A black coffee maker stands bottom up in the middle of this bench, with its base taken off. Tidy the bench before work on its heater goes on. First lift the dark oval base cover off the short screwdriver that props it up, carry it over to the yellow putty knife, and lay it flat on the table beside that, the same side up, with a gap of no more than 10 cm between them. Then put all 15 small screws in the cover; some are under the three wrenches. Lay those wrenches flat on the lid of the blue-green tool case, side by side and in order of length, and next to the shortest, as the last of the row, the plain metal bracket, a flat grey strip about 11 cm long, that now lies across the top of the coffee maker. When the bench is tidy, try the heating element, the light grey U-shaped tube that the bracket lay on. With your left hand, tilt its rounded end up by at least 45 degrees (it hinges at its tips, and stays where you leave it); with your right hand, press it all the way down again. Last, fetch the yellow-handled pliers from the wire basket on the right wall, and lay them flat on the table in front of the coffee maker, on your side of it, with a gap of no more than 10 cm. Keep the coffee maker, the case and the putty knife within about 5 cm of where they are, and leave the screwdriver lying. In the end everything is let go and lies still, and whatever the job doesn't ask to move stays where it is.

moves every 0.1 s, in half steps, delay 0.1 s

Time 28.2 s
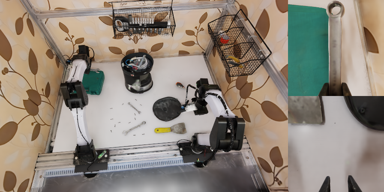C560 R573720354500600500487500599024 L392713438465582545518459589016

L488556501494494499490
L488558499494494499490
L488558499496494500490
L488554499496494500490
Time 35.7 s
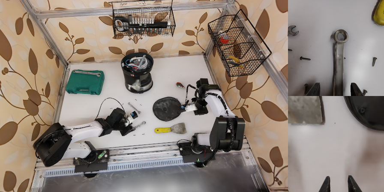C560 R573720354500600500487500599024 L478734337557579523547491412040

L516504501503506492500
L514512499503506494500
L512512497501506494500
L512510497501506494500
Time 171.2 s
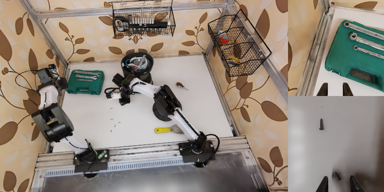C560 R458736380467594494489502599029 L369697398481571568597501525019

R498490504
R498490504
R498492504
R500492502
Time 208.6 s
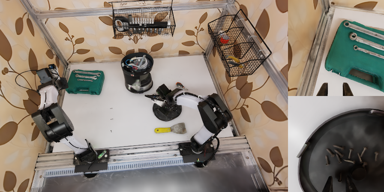C560 R526735362485598510563502577017 L369697398481571568597501525019

R498496502
R500496502
R500496502
R500496502
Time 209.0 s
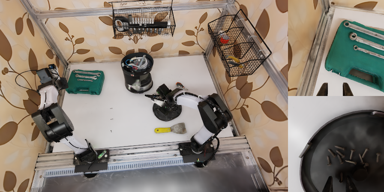C560 R526735362484598509563503578017 L369697398481571568597501525019

R500496502
hold
R500496502
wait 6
R496472500500498500509
R492442499500496500509
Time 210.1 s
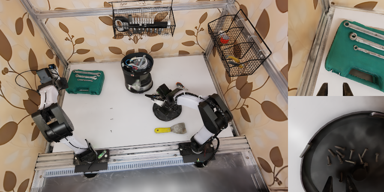C560 R526735362484598509563503578021 L369697398481571568597501525019

R466436497500490500500
R442444493502484502500
R425476481498478498500
R422502475494480495500
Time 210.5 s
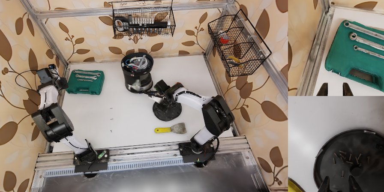C560 R520725364480597512558502581026 L369697398481571568597501525019

R419516481492482495500
R417520485494484495500
R415516488496484498500
R411512488498484500500
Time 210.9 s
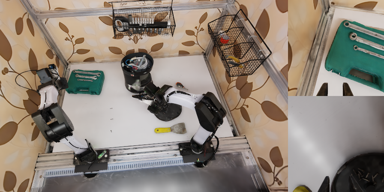C560 R505725360480598508546502589026 L369697398481571568597501525019

R411514488498484500500
R411516488498484500500
R409516488498484498500
R409518488498484498500
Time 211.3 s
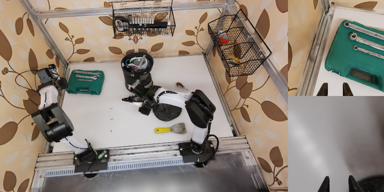C560 R492725359478597507537502593026 L369697398481571568597501525019

R411518486496482498500
R413520484496482498500
R415522482496482498500
R416524479496480498500
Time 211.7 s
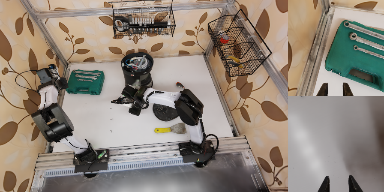C560 R476725359475597506528501596026 L369697398481571568597501525019

R416524477496478496500
R414526476496476496500
R416526477496476496500
R420528475496476496500
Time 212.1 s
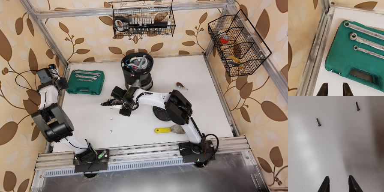C560 R461725357472596505517500598026 L369697398481571568597501525019

R426530475497478494500
R430534474497478494500
R458534476497484494500
R468542477495486492500
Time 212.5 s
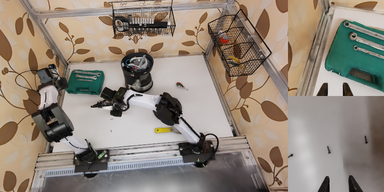C560 R448726356469595504508498600026 L369697398481571568597501525019

R472548479495486492500
R469546483497488494500
R480556480495490492500
R490558479495492492500
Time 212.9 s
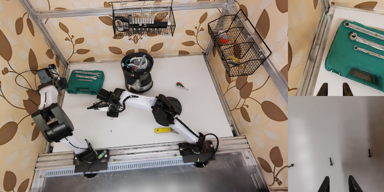C560 R444728356470595503504498600026 L369697398481571568597501525019

R489556483495494493500
R491554485496496496500
R491552487496496496500
R491556487496496496500
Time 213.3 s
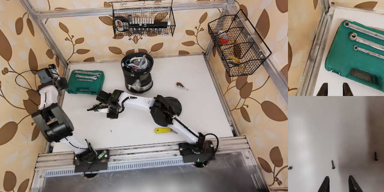C560 R444730355471596502503499600026 L369697398481571568597501525019

R495556486496496496500
R495560486497496494500
R497560484495496493500
R495552486496496496500
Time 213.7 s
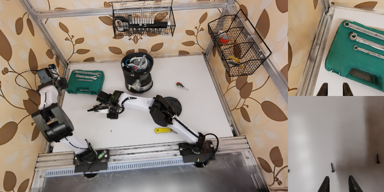C560 R443733355471596502503499600026 L369697398481571568597501525019

R495548486496496496500
R497546484496496496500
R497542484496496496500
R497542484495496493500
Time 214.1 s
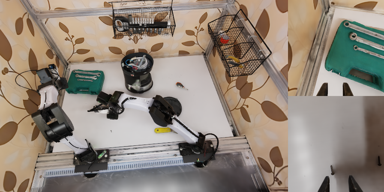C560 R443734355471596502503498600026 L369697398481571568597501525019

R497538484495496493500
R497534486496498496500
R497520492
R496502498
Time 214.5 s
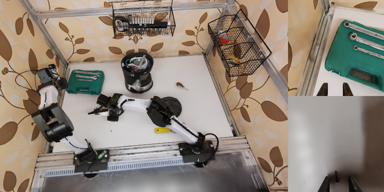C560 R443739353473596500501500600026 L369697398481571568597501525019

hold
hold
hold
hold
R502500502500500500474
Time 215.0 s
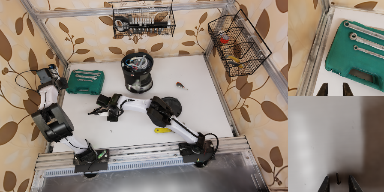C560 R443739353473596500501500600026 L369697398481571568597501525019

R502500500500500500474
R502500500500500500491
hold
hold
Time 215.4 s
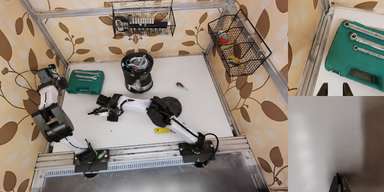C560 R443739353472596500501500600004 L369697398481571568597501525019

hold
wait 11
R504472500
R504446500
R516422501
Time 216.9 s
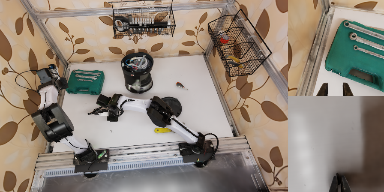C560 R443739353473596500501500600004 L369697398481571568597501525019

R522402506502502504496
R541412510503502506496
R557416513505502510496
R568434520505504512496
